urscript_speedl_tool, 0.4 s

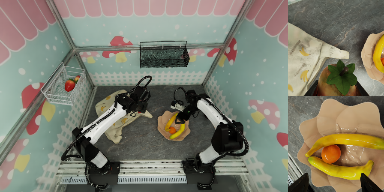R 240 757 406, -38 92 -3, 60 28 75, 76. L -20 649 444, 21 83 51, 92 0 -39, 48. Camera 903, -1 77 63, 100 1 0

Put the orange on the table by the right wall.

speedl(in_tool([0.004, -0.011, 0.007, 0.02, -0.02, -0.06]), a=5) # right
rq_move(50) # right
speedl(in_tool([0.009, -0.121, -0.086, 0.23, 0.14, -0.07]), a=5) # left
rq_move(139) # left
